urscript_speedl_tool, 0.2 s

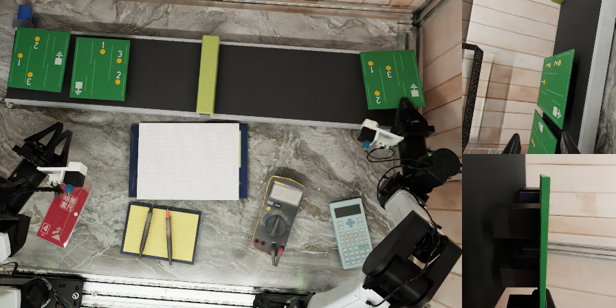R 388 893 218, -4 18 98, 0 -98 18, 3. L -377 843 145, 50 20 85, 14 94 -30, 32. Camera 981, -1 99 11, 100 1 0

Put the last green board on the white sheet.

speedl(in_tool([0.009, 0.085, -0.032, 0.02, 0.01, 0.02]), a=5) # right
rq_move(255) # right
speedl(in_tool([0.042, 0.037, -0.034, -0.03, -0.15, -0.28]), a=5) # left
rq_move(163) # left
